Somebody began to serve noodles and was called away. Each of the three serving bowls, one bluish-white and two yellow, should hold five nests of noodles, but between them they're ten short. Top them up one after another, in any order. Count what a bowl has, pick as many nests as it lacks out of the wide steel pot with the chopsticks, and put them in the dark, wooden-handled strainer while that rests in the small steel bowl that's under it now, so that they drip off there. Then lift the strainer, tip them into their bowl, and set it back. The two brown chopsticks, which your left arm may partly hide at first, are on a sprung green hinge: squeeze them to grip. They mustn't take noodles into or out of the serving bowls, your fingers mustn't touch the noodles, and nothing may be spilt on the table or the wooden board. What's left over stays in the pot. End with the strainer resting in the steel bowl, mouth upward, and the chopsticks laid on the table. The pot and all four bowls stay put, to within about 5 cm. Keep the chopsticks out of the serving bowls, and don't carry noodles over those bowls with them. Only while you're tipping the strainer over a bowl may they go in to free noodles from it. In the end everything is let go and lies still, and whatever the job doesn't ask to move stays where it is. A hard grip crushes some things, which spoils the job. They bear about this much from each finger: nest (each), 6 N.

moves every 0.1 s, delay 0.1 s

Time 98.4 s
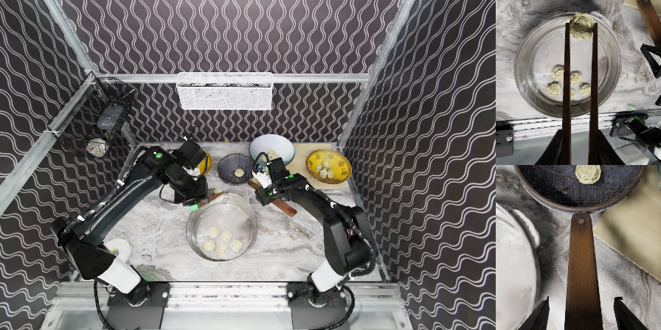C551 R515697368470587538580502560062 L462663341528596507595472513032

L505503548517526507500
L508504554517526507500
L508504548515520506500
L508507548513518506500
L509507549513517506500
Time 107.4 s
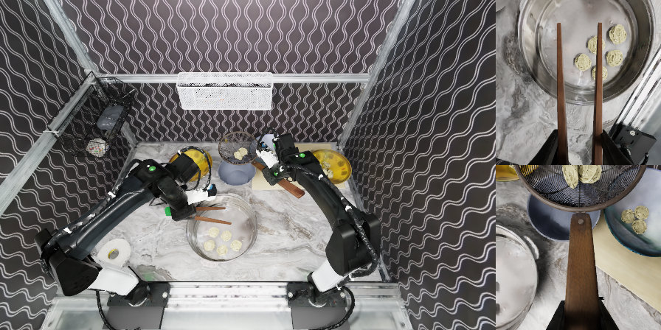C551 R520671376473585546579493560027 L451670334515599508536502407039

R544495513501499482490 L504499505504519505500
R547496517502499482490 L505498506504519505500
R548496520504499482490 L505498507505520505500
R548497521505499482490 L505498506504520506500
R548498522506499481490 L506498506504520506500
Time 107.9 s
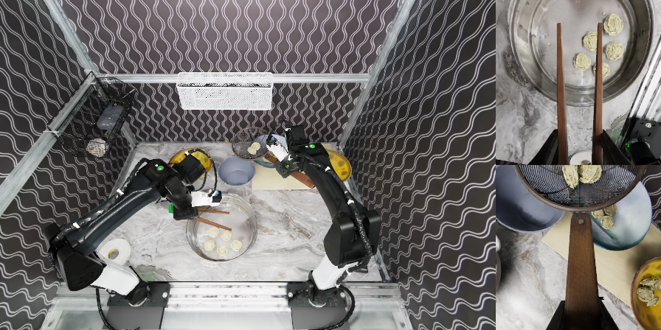C551 R534669383486586549576478561027 L453671335511599507515506401039

R547497525507498481490 L507497506504520506500
R546494528508498482490 L507498506504519506500
R547492531510498482490 L508498505504520506500
R547491532511498481490 L509498505504521506500
R541491528511498483490 L508498504504519506500
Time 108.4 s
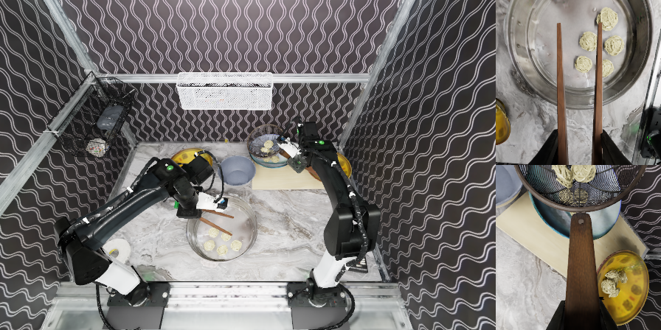C551 R550670392501584554568460561027 L456672336507599509492510401039

R537491527512497481490 L510498504504522507500
R536492526513496480490 L512499504504524507500
R531495523515495478490 L515499503504526508500
R528500518514495477490 L516500502504527509500
R523498514515495476490 L516500501504525508500
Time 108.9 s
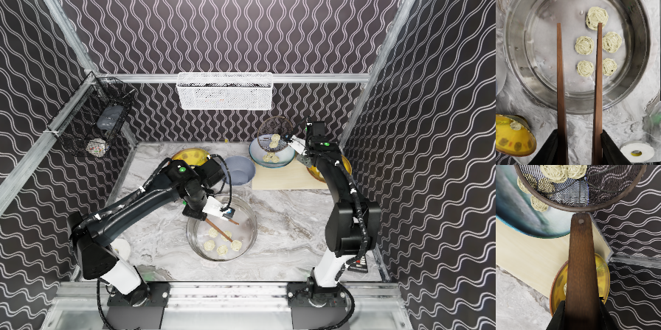C551 R561670401513574566553438558027 L462673336503599512465512407039

R521487513518495477490 L515501500503523508500
R518477512521495478490 L511503500502518507500
R516468512524495480490 L509504501501514506500
R514464511525496481490 L506505501500509506500
R512465510525496482490 L506506501499506505500
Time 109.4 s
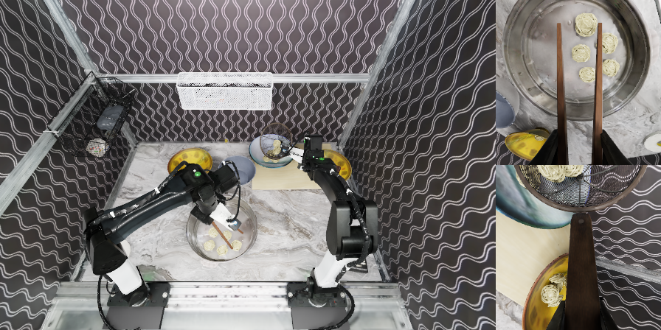C551 R564676404521562576528422556027 L468676335499599513443511418039

R512468508524496482490 L506507502499505505500
R511471506524496483490 L505508502498504505500
R510471504524497483490 L504509504498503505500
R509470502525497484490 L504509504498502505500
R509468502527497485490 L503509504498502505500
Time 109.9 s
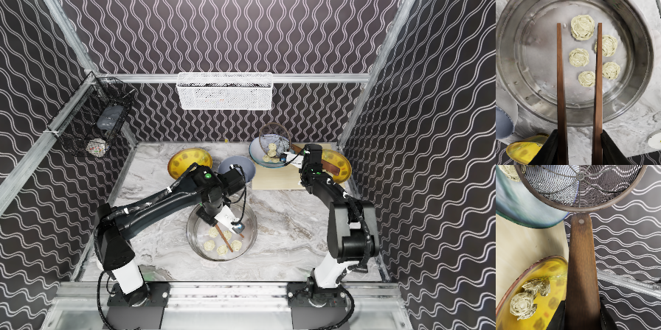C551 R564677406521543588505410542027 L470680335494599511440506420039

R508468501527497486490 L504509505498502504500
R506468500526497487490 L503506504498502504500
R503471499523497488490 L502504504499501503500
R501477498518498491490 L501501503
R501484496513500494490 L500499502
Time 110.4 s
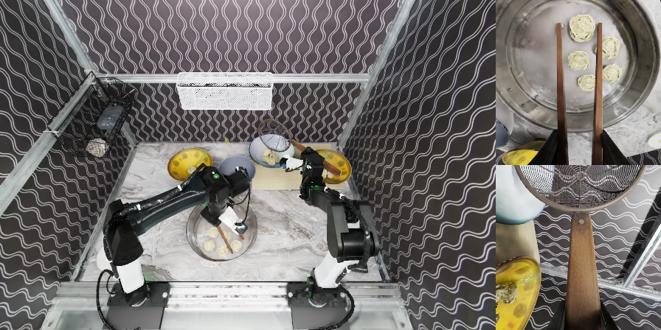C551 R564671407518517597487403519027 L472684336491599509440501420039

R501488495509501496490 L500498502
R501491494506502498490 L500498502
R502494493503503500490 L500498502
R503497494502503501490 L500498502
R503498494502503501490 L499499501
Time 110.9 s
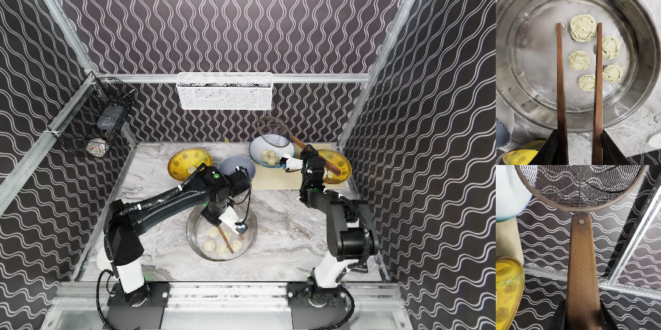C551 R563667407517508598482402511027 L472684336491599509440502420039

R504498494502503501490 L497500500
R504498494502503501490 L497500499
R504498494502503501490 L498500499
R504497494502503501490
R504496495502503501490
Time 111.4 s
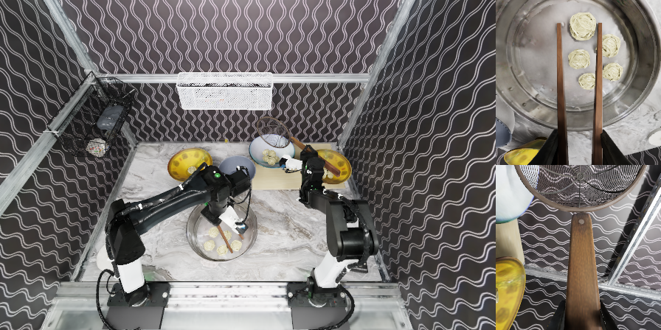C551 R563668406517508598482402511027 L472683336490599509439501421039

R504494497502502501490
R503492498502502501490
R502492498
R501494499
R500498500
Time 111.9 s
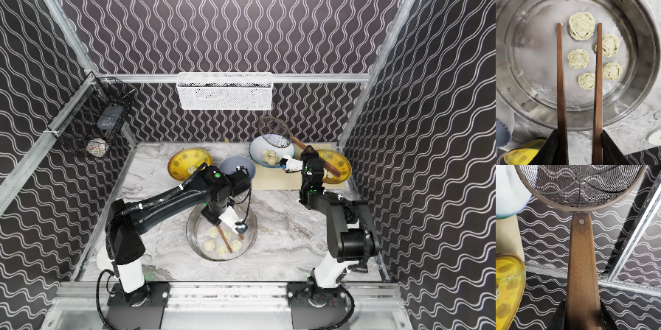C551 R564667405519507598482402510027 L472683336489599509439500421039

hold
R499502500
R499502500
R499502500
R500502500
R500502500
R500502500
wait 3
R500502500
hold
hold
R498502499498500501490
R495502497497500503490
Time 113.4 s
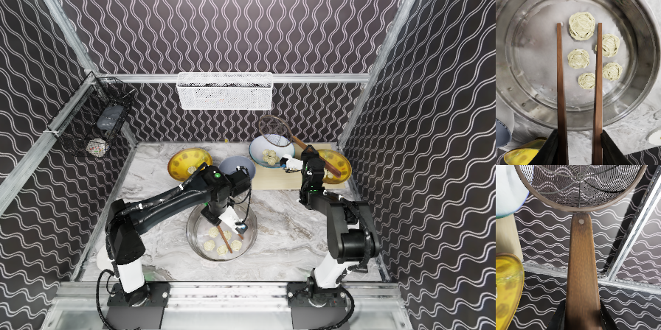C551 R564666405520506598483402510027 L472683336489599509439500421039

R489502492494501507490 L500500500500500500488
R483500487492503511490 L500500500500500500488
R479499482488504515490 L500500500500500500493
R477502480485506519490
R480505481483507520490 L498494499501500498500
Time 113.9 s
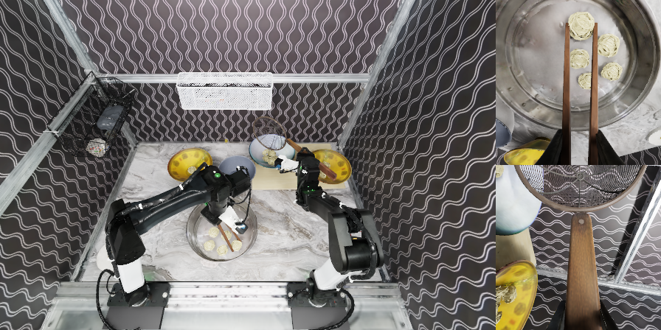C551 R557666401518517597493402518027 L472683336489599509439500421032

R482506482482509521490 L496489497502500497500
R486508483481509521490 L491478495504498494506
R487510482480509521490 L485468494506496490500
R488510482480509521490 L479467495506489489500
R487510481480508521490 L476472496504484489500
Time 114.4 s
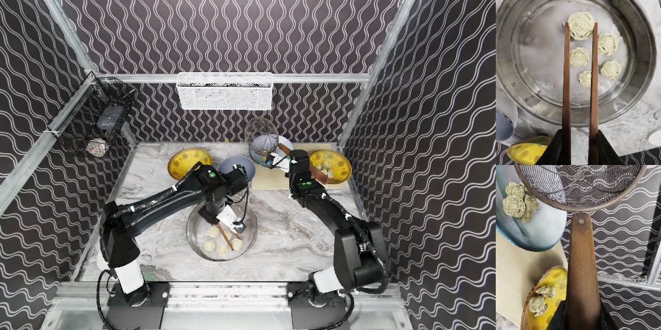C551 R547667394517540590520409537027 L470679336494599512440506420032

R485509480480508521490 L477484500501478491500
R484509479480507521490 L478493500498474492500
R481509479480506522490 L480495499497473492500
R480511479479506522490 L481493498497472491500
R478514480478505522490 L483491497498472490500
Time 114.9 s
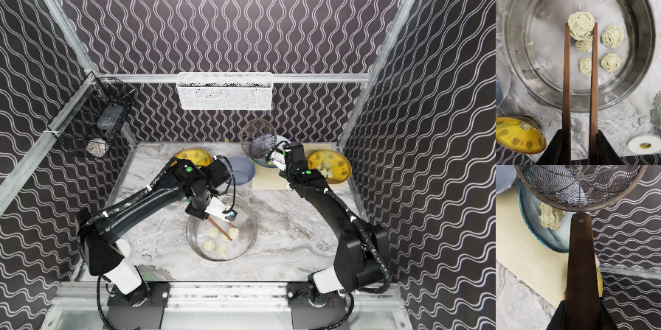C551 R542667388511560579546426550027 L462673338499599513463512408032

R477516480477505521490 L484491496498471490500
R477519479477504521490 L486492495498471490500
R476519478476504521490 L487493495498471490500
R476517478477504521490 L489493495498471490500
R474514479477503522490 L491492496498471490500
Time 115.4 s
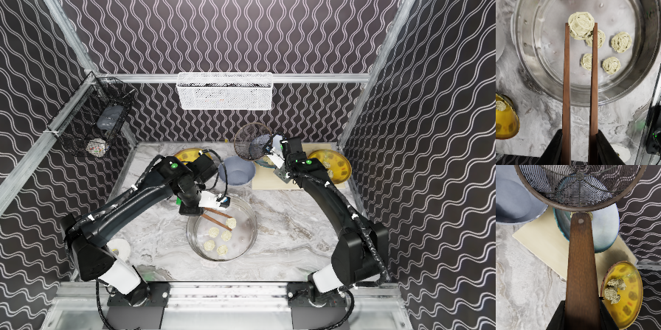C551 R534668382498576565566453558027 L456671338504599512496512401032

R473515478478503521490 L493492496498470489500
R471516477478502521490 L494492496498470489500
R468525475480502519490 L496492496498470489500
R465531474481501517490 L498491497499470490500
R472527479485499511490 L499494496499478492500
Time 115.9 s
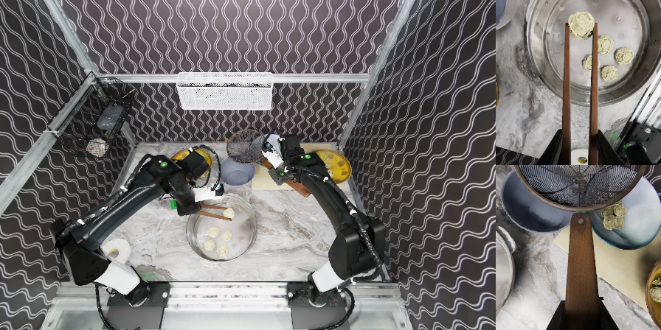C551 R525671376481584550579483559027 L454669338508599512530509405032

R477533482488498508490 L499494497499480492500
R482532487491499505490 L499494498500482492500
R484534488493499504490 L499493499500482493500
R486527491495498503490 L500494499501485493500
R488521496497497503490 L501494500501486493500
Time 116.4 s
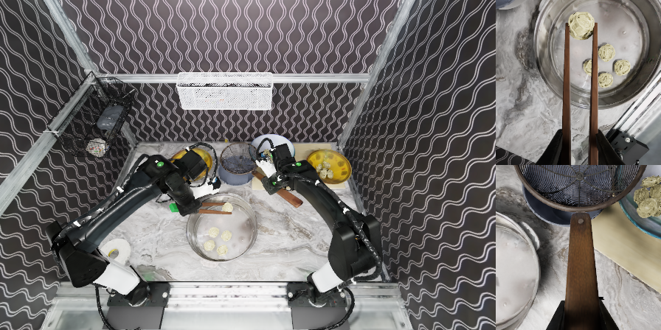C551 R518681369474588541581497558027 L453668338511599512550505414032

R491517499498497503490 L501493500501486493500
R492516500499497502490 L502492501501487493500
R493517498498496501490 L502492501502488494500
R493517497498496500490 L502492502502489494500
R494514497498496500490 L502492502503491494500
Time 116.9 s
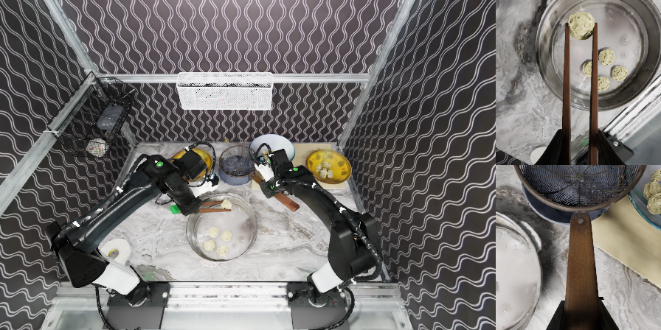C551 R517686369473587541582499557027 L454668337511599512561502421032

R495515497497496500490 L502491502503491494500
R496516498497496500490 L503490503503491494500
R496516498497496500490 L503490503503492494500
R496515497497496500490 L503490503504494494500
R497513497497496499490 L503490503504496495500
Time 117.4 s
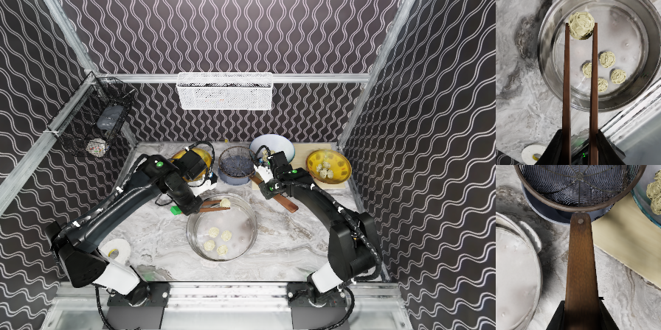C551 R516688369472586542582499558027 L454668337511599512567501426032

R497512497497496499490 L503490503504497495500
R497511497497496499490 L503490503504498495500
R497511496496496499490 L503490503504498495500
R497511496496496499490 L503491503504498495500
R498509496497497499490 L502492503503499496500
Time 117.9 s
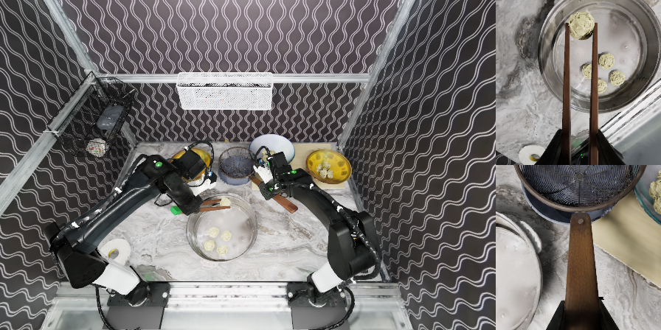C551 R516689369471587541581500558027 L454667337513598513569500428032

R499504497498498499490 L502496502502499498500
R500501498 L501499502
hold
hold
hold
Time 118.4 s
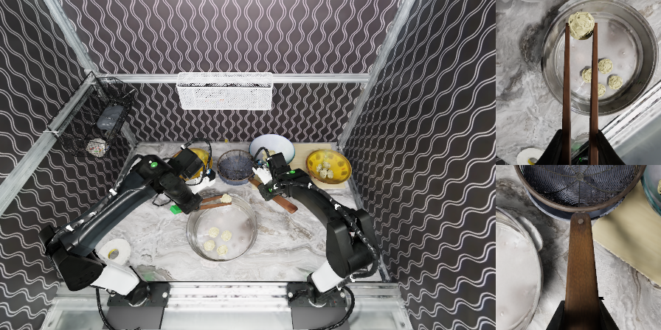C551 R515691369471587539580500560027 L454665338516598515570500429032

hold
hold
hold
R500498501
R499498501
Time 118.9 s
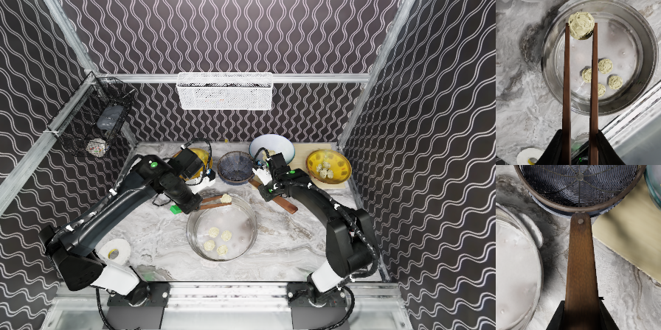C551 R515691368471588537580501560027 L454665338516598515570500429032

R499498501
R500498502
R500498502
R500498502
R500498502
R500498502
R500498502
R500498502
R500498501
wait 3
R501502500
R501503500
R500508500 L501500506501499499500
R500513500 L503500513502499498500
R501517500 L507500527504497497500
R501521499 L510499539505495496500
R502521497 L511499538505496496500
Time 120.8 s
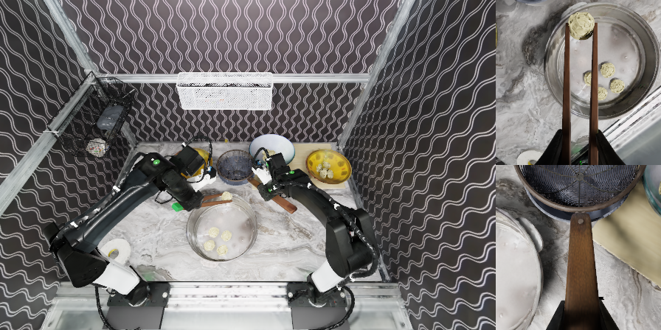C551 R515692369471587539580500560027 L455665342516597517572500430032

R502517498 L512499540506496496500
R502514498 L513499540505496496500
R501512498 L514499545506496496500
R502512498 L514502547505496497500
R502512497 L513505547504496498500
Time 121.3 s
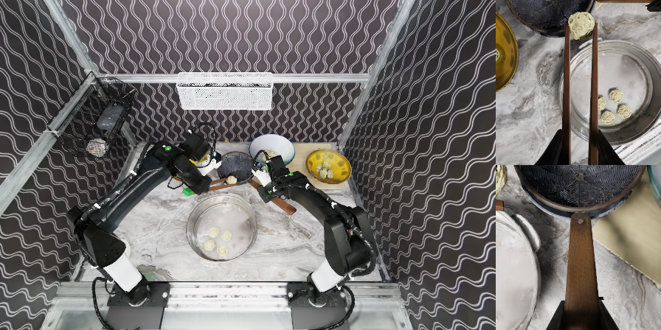C551 R515694369471587539580500560027 L460666358518596522576501435032

R502511496 L513506546503497498500
R503511496 L513513543502497499500
R503511496 L512520539500497500500
R502509496 L511525535
R502506497499500500535 L510530531498498501500
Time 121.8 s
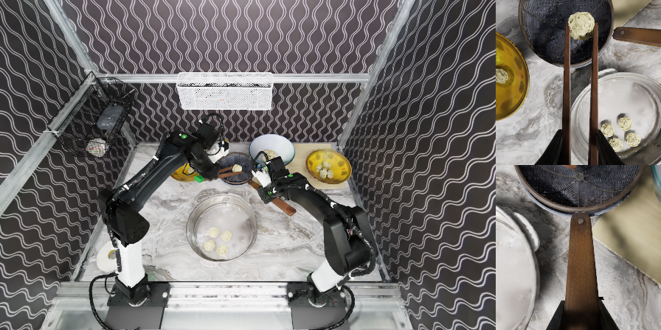C551 R515696369471587539580500560027 L466671375518595524579501438032

R501503499500500500536 L508533529497498502500
R501503498499500500529 L506524521498499501500
R503506494497500499500 L503517514498499501500
R504507492496500498500 L500511507
R503506492496500498500 L500504505500499500514
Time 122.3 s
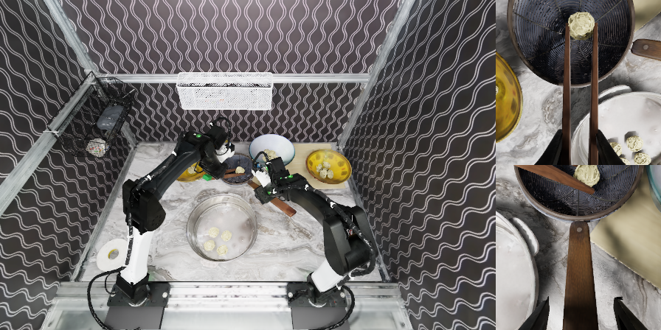C551 R514696370469586541580500560061 L470682383515597520579500439032

R502504494497499498500 L499503504499499500505
R503503495497500499500 L499503503
R502502497 L498504502499500501495
R501501498 L496506500
L496506499
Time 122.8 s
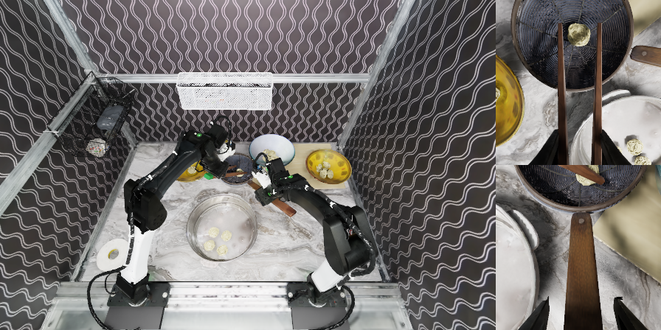C551 R515697368470587538580501560061 L470682384516596521579500439039

L496505499
L495499496500502501500
L493492493502504502500
L489480486505509503500
L485465481508513503500
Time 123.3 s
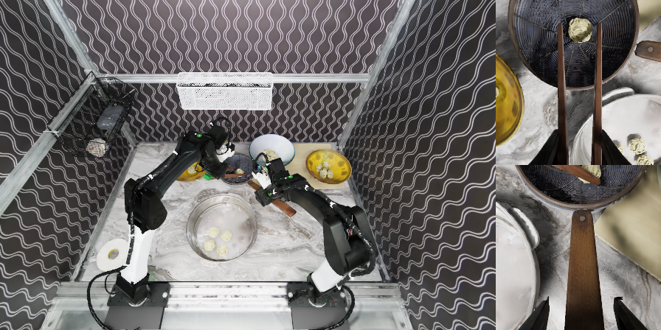C551 R515697368470588538580501560061 L469684384514597519579501438039

L487457483510512501500
L485452482512516502500
L483458479512519504500
L481472476509523508500
L482479476508525510500
